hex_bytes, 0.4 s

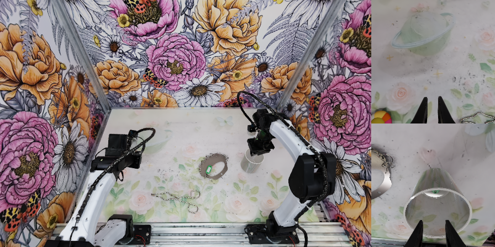R 332 756 453, 0 100 0, 99 0 15, 29. L -221 711 413, 12 80 59, 98 0 -19, 14. Camera 886, 0 76 65, 100 0 0

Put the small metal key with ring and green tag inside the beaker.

6C36137818148C36E58C5800800800800800800D7F
